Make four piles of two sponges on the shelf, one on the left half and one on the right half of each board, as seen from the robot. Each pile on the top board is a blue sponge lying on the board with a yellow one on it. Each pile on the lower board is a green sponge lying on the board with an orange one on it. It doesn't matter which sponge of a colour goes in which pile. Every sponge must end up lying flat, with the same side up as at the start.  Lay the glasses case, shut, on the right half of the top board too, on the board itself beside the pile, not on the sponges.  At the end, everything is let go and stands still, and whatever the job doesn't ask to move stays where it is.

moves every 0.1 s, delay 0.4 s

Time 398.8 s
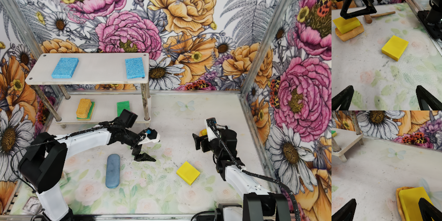C550 R548687376468541586593498536093 L496691354582555484479502402093

R523504485501488502500 L530506480495524498500
R516498487502487502500 L525507478493523499500
R513494489504487501500 L522506478493521500500
R509496490503487501500 L517506476492519500500
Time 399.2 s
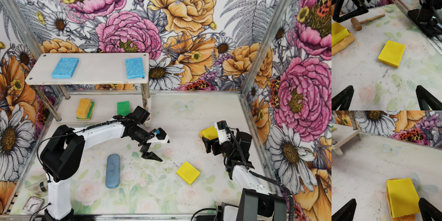C550 R559690373466542584593499538093 L505693354578554470462505408093

R506499491503488502500 L513506475491516500500
R499500492502490503500 L507503477491512500500
R496500493502491503500 L505503478491510501500
R496499495502492502500 L505502480491508501500
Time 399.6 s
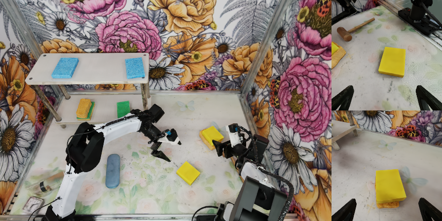C550 R569690371462542583590498543093 L515696354572554456444506417093

R498499496503494502500 L507502481492507500500
R497500497502495503500 L506504480492506501500
R494501497502495503500 L505505480492505501500
R494502498502495503500 L506504482492505500500
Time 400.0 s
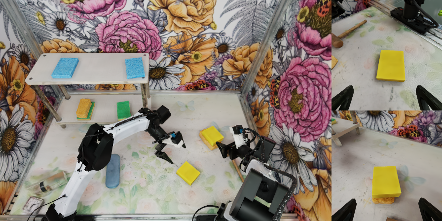C550 R571691370458542581588498547093 L517698352568554450438506422093

R494502499502496503500 L506505483492504500500
R495500499502496503500 L505503485492503500500
R494498499503496503500 L503501485492503501500
R494496498503496502500 L502499486493502500500
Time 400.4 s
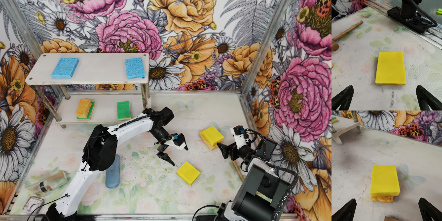C550 R572693370457542580587499548093 L520700350565554447434506425093

R494495498503496502500 L501498487493502500500
R494495497503496502500 L501498486493502500500
R494495497502497503500 L501498486492502500500
R495495497502497502500 L500499487493502501500
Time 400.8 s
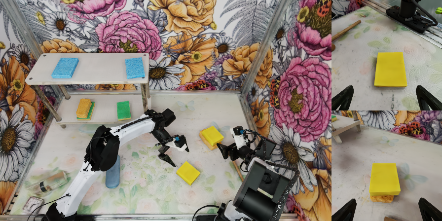C550 R572694371456542580587499549093 L521702350564554446433505426093

R496497498 L499500491495501501500
R498498498 L499501496497501501500
R499499498
hold
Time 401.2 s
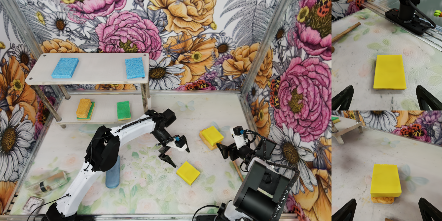C550 R571694371454540579586499550093 L521701348564552444433504426093

hold
L500498502
L501498502
L500499502
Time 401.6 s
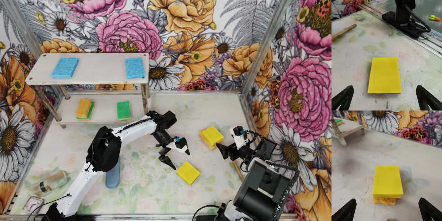C550 R571693370452539579586499552093 L521701346563550441432499427093

R499502499
R499503499
R499502499
R498499507501501499500 L507494500503499497500
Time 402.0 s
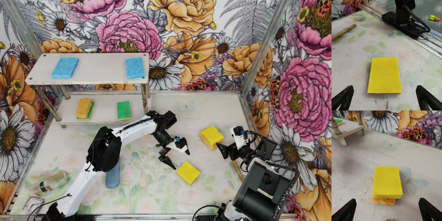C550 R571692370453539579585499552093 L521701346563550441431500427093

R496495516504501498500 L514487499506499494500
R494494524505501497500 L520486495506499494500
R491496529505501498500 L523483490506499494500
R492503530502503499500 L523488486504499496500
R494506531501504500500 L521496485502499498500
R498510527501504500500 L515505490501498500500
